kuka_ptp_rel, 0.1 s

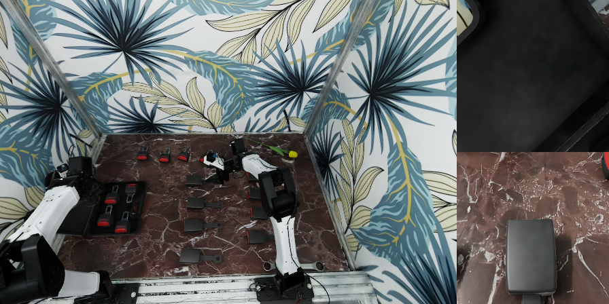R joints 15 129 94 -28 -55 -60, 441 -35 75, 2 86 -51, 100 -2 0, 73. L joints 11 84 60 -42 -30 -29, 313 446 138, 26 55 -79, 74 -64 -20, 78. Camera -74 -72 894, 61 -6 -79, -4 -100 4

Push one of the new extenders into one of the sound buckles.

R: PTP_REL {A1 0.02, A2 0.04, A3 0.12, A4 0.01, A5 0.02, A6 0.02}
R: GRIP(73.5)
L: PTP_REL {A1 -0.81, A2 1.39, A3 1.45, A4 -1.11, A5 2.05, A6 1.87}
L: GRIP(75.3)
